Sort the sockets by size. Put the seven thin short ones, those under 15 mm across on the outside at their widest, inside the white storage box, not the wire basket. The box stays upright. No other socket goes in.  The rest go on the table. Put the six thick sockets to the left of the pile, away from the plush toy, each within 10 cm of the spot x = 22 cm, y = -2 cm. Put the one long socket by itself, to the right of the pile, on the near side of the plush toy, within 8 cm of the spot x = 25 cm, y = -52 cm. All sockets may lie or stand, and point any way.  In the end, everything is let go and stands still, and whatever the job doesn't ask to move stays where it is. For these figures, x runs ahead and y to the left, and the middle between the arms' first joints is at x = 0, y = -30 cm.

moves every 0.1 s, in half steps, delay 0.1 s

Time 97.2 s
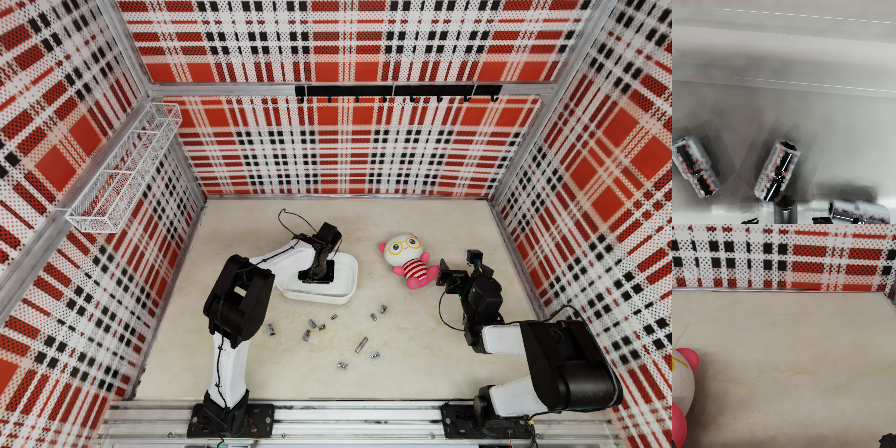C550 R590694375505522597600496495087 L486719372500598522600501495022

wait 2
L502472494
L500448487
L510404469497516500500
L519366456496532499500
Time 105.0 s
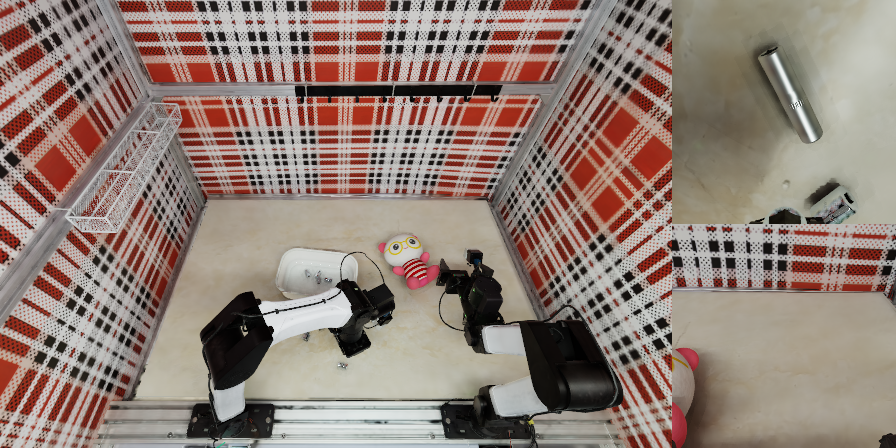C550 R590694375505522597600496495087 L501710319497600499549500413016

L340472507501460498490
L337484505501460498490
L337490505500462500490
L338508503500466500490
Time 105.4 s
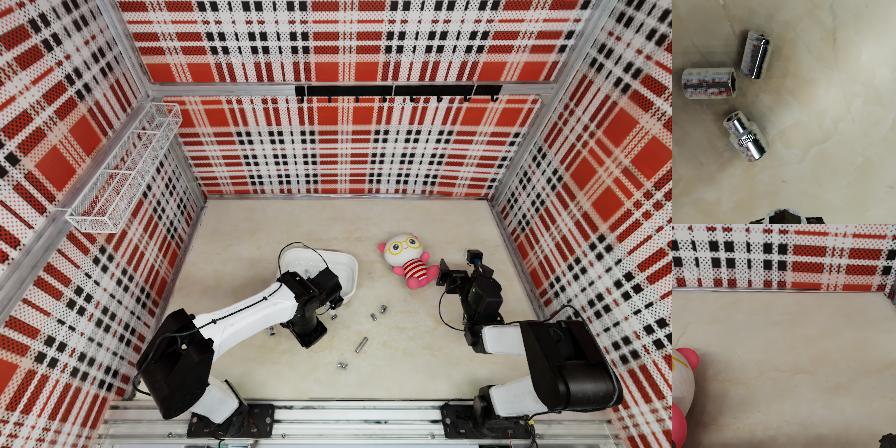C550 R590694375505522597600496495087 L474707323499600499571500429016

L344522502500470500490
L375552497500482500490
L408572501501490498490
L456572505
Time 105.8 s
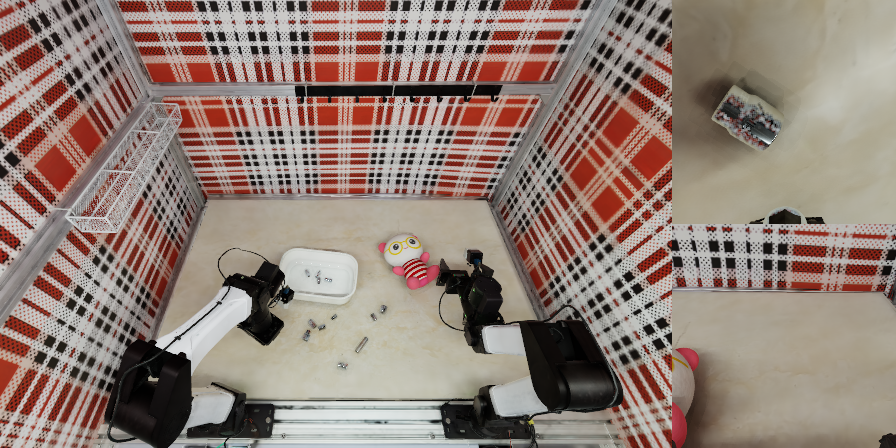C550 R590694375505522597600496495087 L450714322498600495585499447016

L487560513508506496490
L502536517511508496490
L504516514510506498490
L504506511507504498490
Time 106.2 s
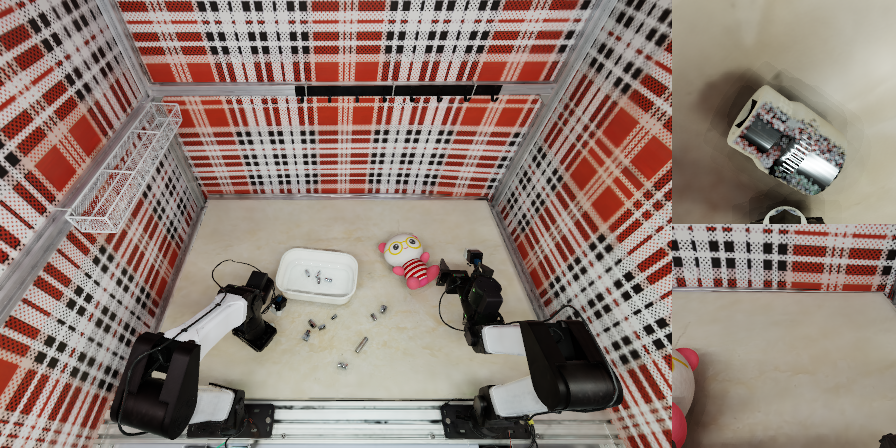C550 R590694375505522597600496495087 L448721323498600497584499445016

L502504504
L503502500
hold
L501502496
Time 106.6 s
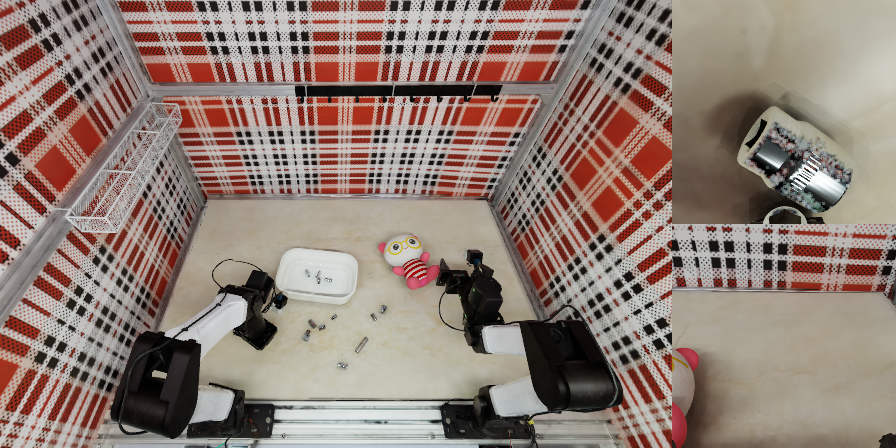C550 R590694375505522597600496495087 L448721324499600498583500445016

L501502496
hold
hold
hold
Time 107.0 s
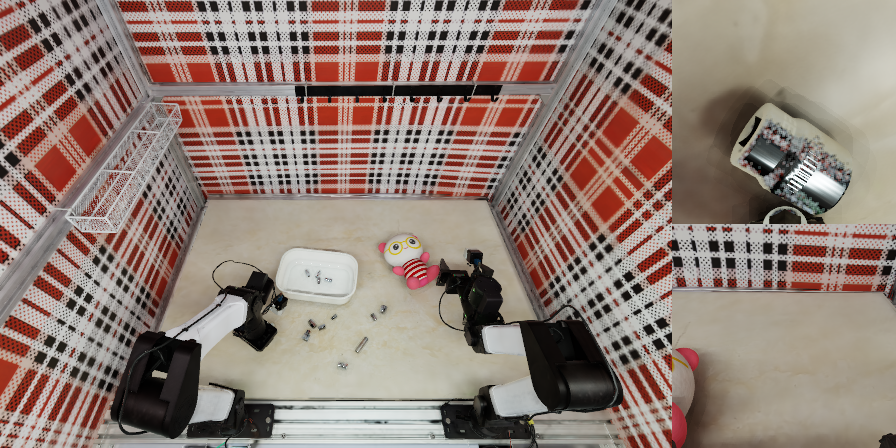C550 R590694375505522597600496495087 L448721323499600498583500444016

hold
hold
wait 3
L500500500500500500515
L500500500500500500515
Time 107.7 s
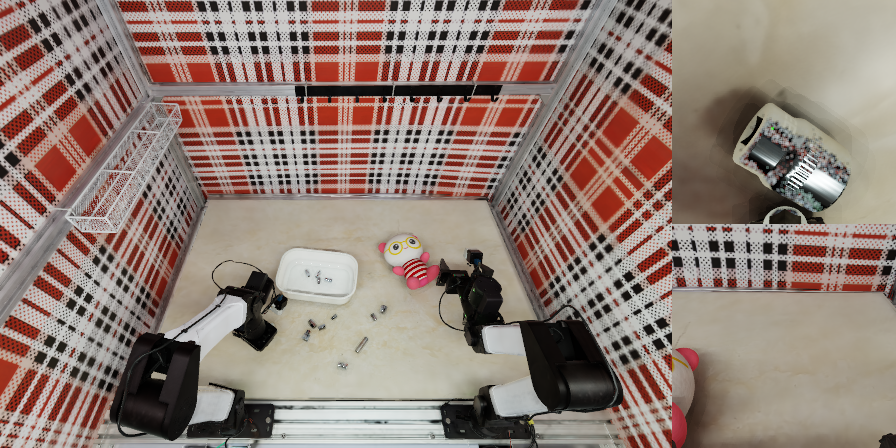C550 R590694375505522597600496495087 L448721323499600498583500444016

L500500500500500500512
hold
hold
hold
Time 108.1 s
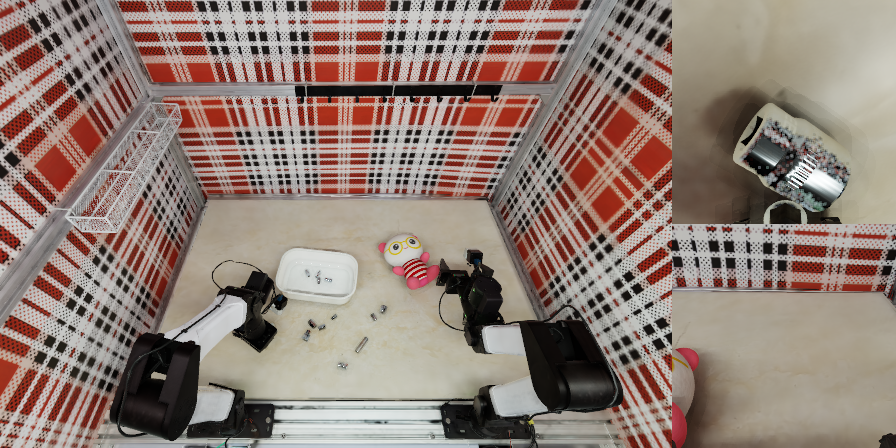C550 R590694375505522597600496495087 L448721323499600498583500444029

L501476498
L501454498
L524444494500510500500
L546444492500518500500
L589456475497544500500
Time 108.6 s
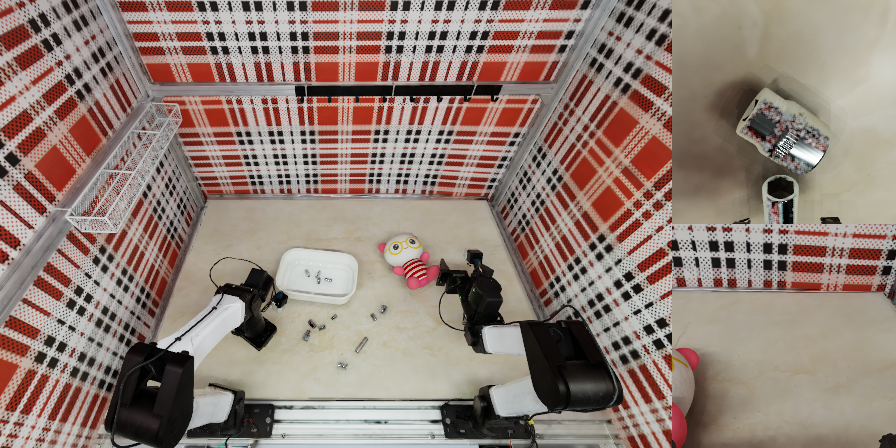C550 R590694375505522597600496495087 L451715323499600501579501439029

L615462463496562502500
L633466460496582502505
L636470462496590502505
L635478464496596505500
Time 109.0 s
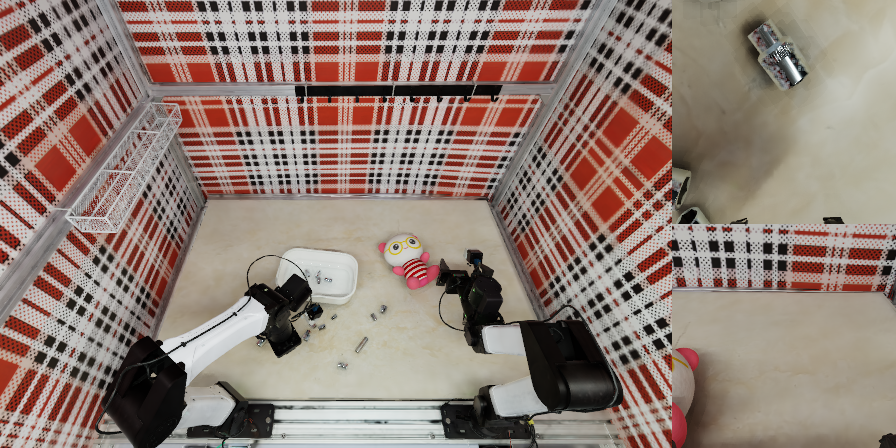C550 R590694375505522597600496495087 L472710317500600500545500411033

L636482465497602503500
L631488469497592503500
L622494472499582502500
L592506480500558503500
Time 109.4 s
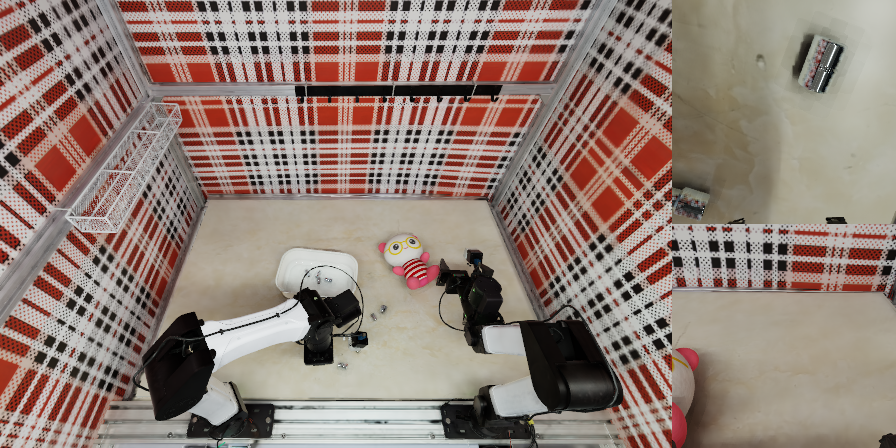C550 R590694375505522597600496495087 L495708311499600500495500400033

L564516486500540503500
L535514495500522503500
L520506504500512500500
L516500508
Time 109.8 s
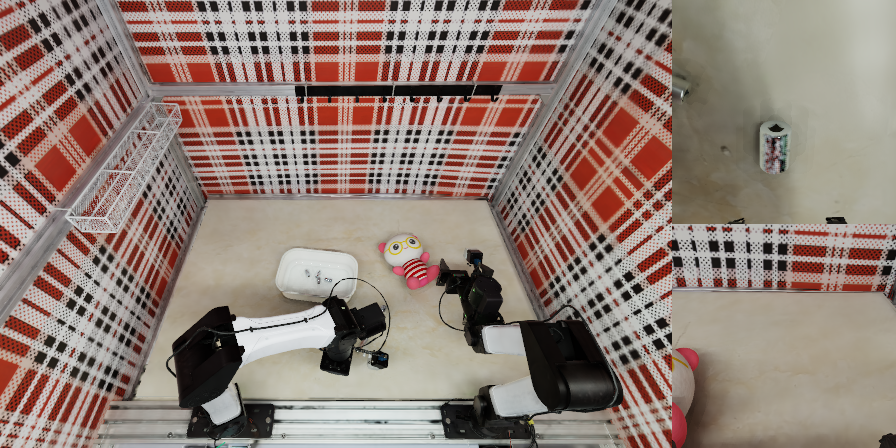C550 R590694375505522597600496495087 L501710308497600499478499402033

L514498509
L515498507
L512498507
L510500506
